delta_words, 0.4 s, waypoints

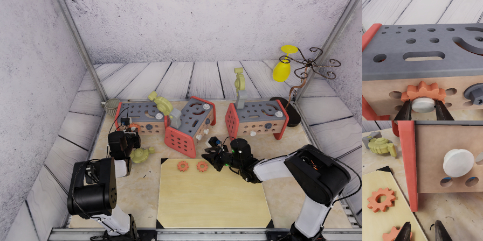R 96 778 458, -77 41 49, 54 2 84, 27. L -239 725 558, 5 30 95, 100 0 -5, 26. Camera 848, -2 76 65, 100 2 0

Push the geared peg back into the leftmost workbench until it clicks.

R left 17 down 2 away 1 tipaway 2 ccw 2 tipleft 2 open 1 L left 2 up 1 ccw 1 close 16
